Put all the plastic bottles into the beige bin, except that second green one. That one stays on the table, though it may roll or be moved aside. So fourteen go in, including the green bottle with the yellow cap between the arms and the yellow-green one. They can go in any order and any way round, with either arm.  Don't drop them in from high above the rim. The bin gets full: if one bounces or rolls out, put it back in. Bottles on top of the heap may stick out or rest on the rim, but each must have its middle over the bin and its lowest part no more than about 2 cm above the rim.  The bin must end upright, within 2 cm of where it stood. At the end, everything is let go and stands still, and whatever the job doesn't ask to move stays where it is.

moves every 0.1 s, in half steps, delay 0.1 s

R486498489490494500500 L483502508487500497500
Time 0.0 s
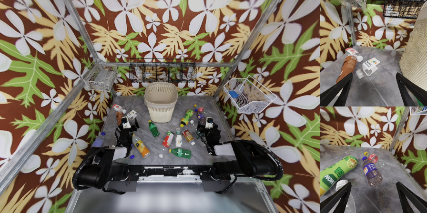C551 R598677354516522596598487486096 L443667351483513598598490518096

R471496477479490499500 L466504515478500495500
R457494466467484501500 L449502526465502492500
R444504460454480501500 L447506533457504488500
R442526454440478499500 L451524532446508487500
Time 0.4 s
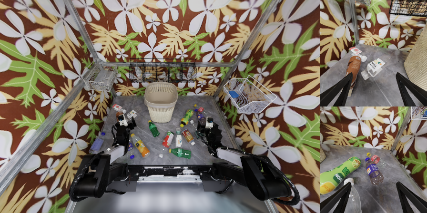C551 R594672352512525596599486491096 L435665354480521596597490522096

R440544445432478499500 L455540527438510484500
R440550438429478498500 L455544521436512482500
R440548433429478498500 L454546519435512480500
R441536427435478499500 L456548515437512479500
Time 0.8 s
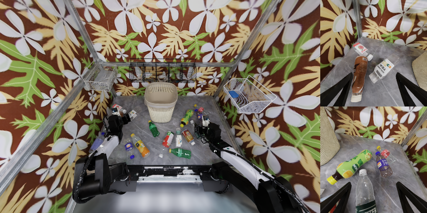C551 R584671347501547588599486507096 L424664361482544588596489525096

R441524421438478499500 L457542514438512481500
R442518416443476500500 L459536513441510481500
R448514416446478500500 L464532509445510480500
R466514432459484500500 L479528499456510484500
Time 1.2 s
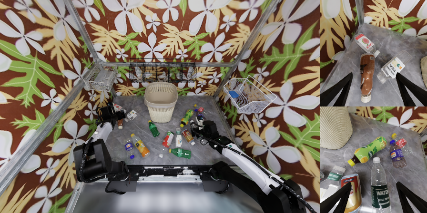C551 R574673338490569572597489524096 L414668368488567573595487528096

R472516440460486499500 L485530494459508484500
R474516449462488497500 L486526496463508486500
R469508456465488498500 L483518504466506486500
R474502465474490500500 L486514499473506489500
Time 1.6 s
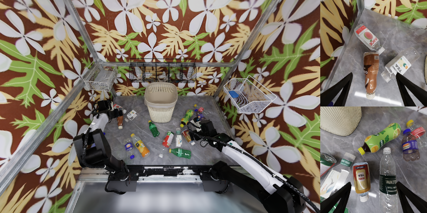C551 R569675331486581557594493533096 L409671370494580560595486529096

R483506473477492500500 L493516495476506489500
R488512479479494499500 L499520493478506489500
R487512484479494499500 L499520498480504491500
R487510487482494499500 L497520500481504492500
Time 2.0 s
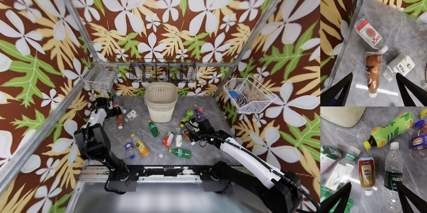C551 R566677328485587548593496537096 L407673371498586551594485530096

R486506489483494498500 L497518500481504492500
R486506489483492498500 L496516501482504491500
R487502490487494500500 L497512500487502493500
R492498491490494500500 L499508496491502495500
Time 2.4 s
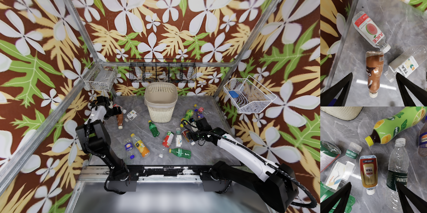C551 R565679327485590540592498539096 L406676372500590544594485530096

R494494492494496502500 L502504493493502495500
R495494494
R496494495
R496494495
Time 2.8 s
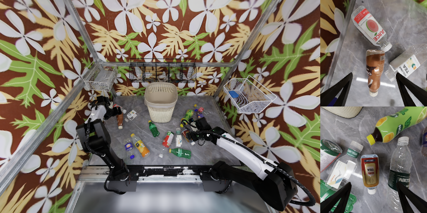C551 R564680327484591538592499539096 L406677372501591541594485531096

R497494497
R499496498
hold
hold
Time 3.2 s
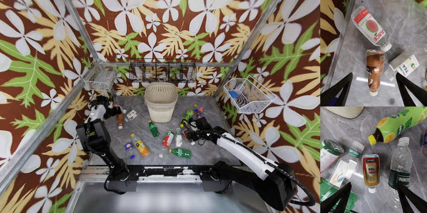C551 R564679326483591537592500540096 L406676372503591541594484531096

hold
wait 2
R494522499502496499500
R489544496502490499500
R487572500502490499500
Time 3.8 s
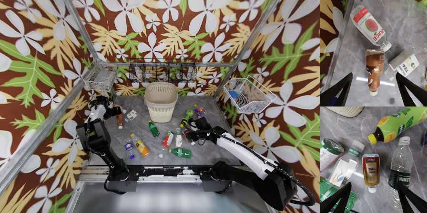C551 R564680326483591537591500541096 L406677371503591540594484530096

R487592500499490498500
R486586509503494500488
R483574517505496503488
R484552518509498505481
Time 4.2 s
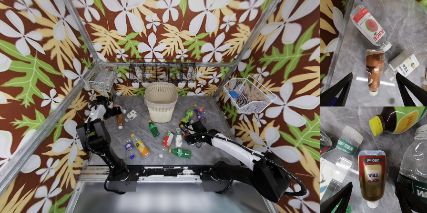C551 R563693325484593533590499544088 L406677371503591540594484530096

R485540517508498504487
R489522512508498504460
R492514506505498503460
R497510500504498502460
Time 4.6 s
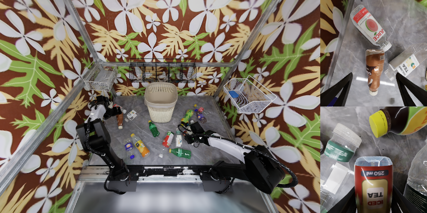C551 R561698328483592535589499545056 L406677371503591540594484530096

R499512493500498500460
R502512490500498500460
R502514490499498498460
R502496490
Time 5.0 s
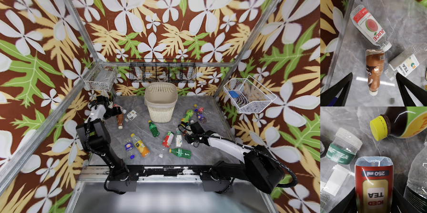C551 R561698329482591537589499545054 L406677371503591540594484530096

R504484489
R502458490500502500490
R499434493
R493400503510504502490
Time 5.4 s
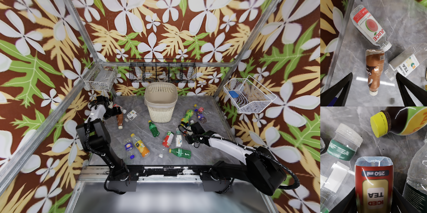C551 R561696327482592536589499546054 L406677371503591540594484530096

R492384509511508501490
R493372508511512501490
R496366508510516500490
R499362511512518498490
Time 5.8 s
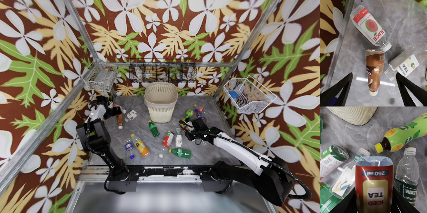C551 R557678330479588543589499546054 L406677372503591541594484530096

R500362513512520498490
R500362516512522498490
R498366520512522498490
R493374526510522500490
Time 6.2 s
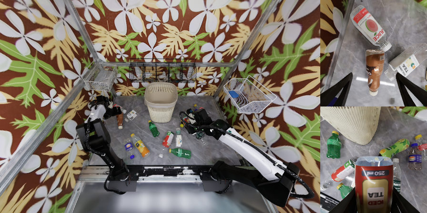C551 R553654334478583552591499541054 L406677372503591541594484530096

R492380532509522498490
R487382541511522501490
R481382546513522503490
R476394553514522504490
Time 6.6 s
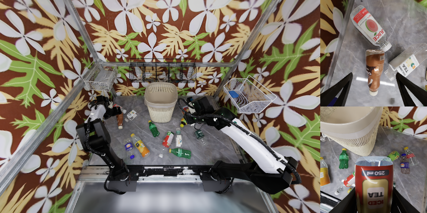C551 R548633342479578559594499535054 L406677372503591541594484530096

R472404561515520506490
R474424560515520509490
R475436559515518509490
R474444557516516510490
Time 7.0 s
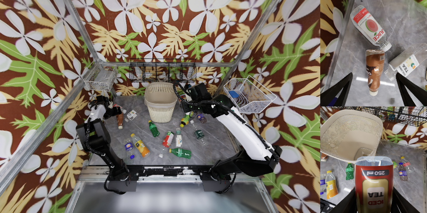C551 R541618352479572566596501529054 L406677372503591541594484530096

R471444560519516510490
R469446561521516514490
R466446563524514517490
R465444567526514520490
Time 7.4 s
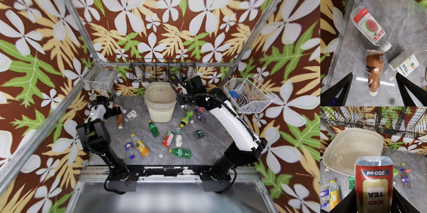C551 R535612361479567571597504525054 L406677372503591541594484530096

R461440573529514520490
R458442578530516522490
R456448579533516522490
R456462579532516520490
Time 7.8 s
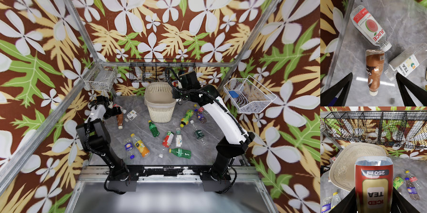C551 R528607371476557579597509523054 L406677372503591541594484530096

R455470581531516519490
R455484581527516517490
R458494578525518515490
R470508565519518510490
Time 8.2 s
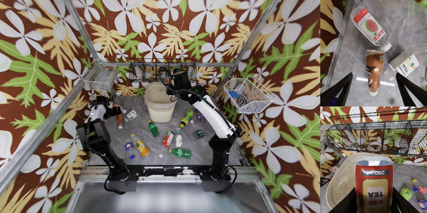C551 R520609382477548584597511520054 L406677372503591541594484530096

R482510551515516506490
R490508539511516504490
R496496527511512504490
R501498520508512504490
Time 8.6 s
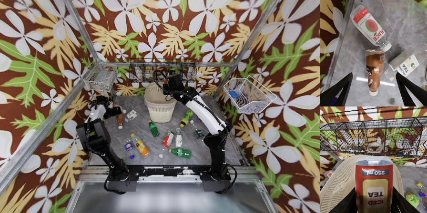C551 R516615389481547586598510516054 L406677372503591541594484530096

R503498516505510503490
R504504515504510502490
R503512513502510499490
R503514513502510499490
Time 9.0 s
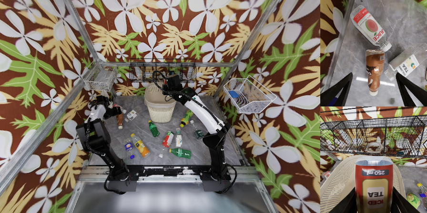C551 R516616390482546587598509515054 L406677372503591541594484530096

R506514513502510499490
R506514511502510499490
R506514511500510497490
R506512511500510500490
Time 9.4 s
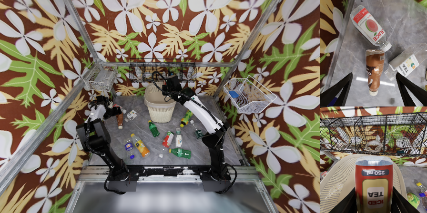C551 R516618391484547587599508514054 L406677372503591541594484530096

R505508509500510500490
R506500508501508502490
R508492507504508502490
R507488505505508503490
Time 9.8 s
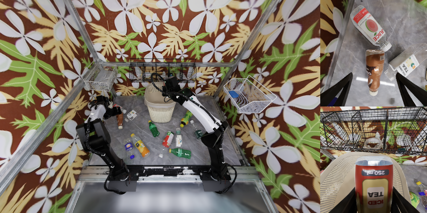C551 R516621392485549586599506514054 L406677372503591541594484530096

R507488505505508503490
R507488505505508503490
R504488505504506502490
R500490503
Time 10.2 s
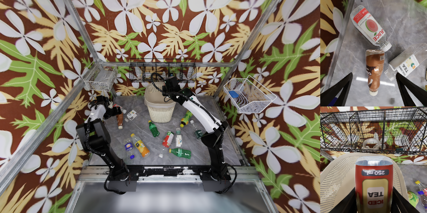C551 R517621392487549586599506511054 L406677372503591541594484530096

R498492501
hold
R497506500
R497506500
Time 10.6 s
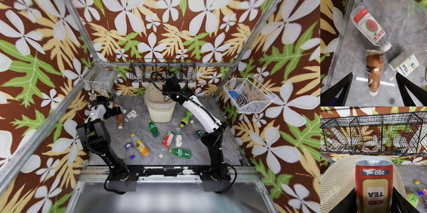C551 R517619392488547587599507509054 L406677372503591541594484530096

R497506500
R498506501
R498504501
R500504500
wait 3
